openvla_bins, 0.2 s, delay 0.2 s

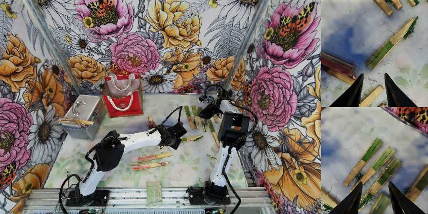R 288 41 1017, -42 21 88, 73 -50 47, 57. L 80 207 894, 26 28 92, 83 42 -36, 45. Camera 878, 0 -65 -76

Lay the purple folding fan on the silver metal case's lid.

112 141 118 129 111 107 158 121 132 127 130 110 107 125
